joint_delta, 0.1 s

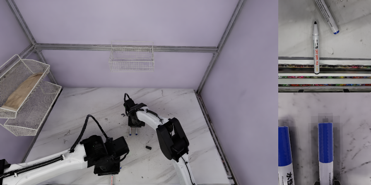R joints 33 131 104 -51 8 33, 421 -57 15, 24 -1 -97, -1 -100 1, 12. L joints -62 87 73 -72 2 -66, 127 58 129, -1 -6 -100, 6 -100 6, 36. Camera -43 -49 823, 68 -3 -73, -1 -100 2

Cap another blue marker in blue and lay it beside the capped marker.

R500500500500500500488 L502499496474479497501
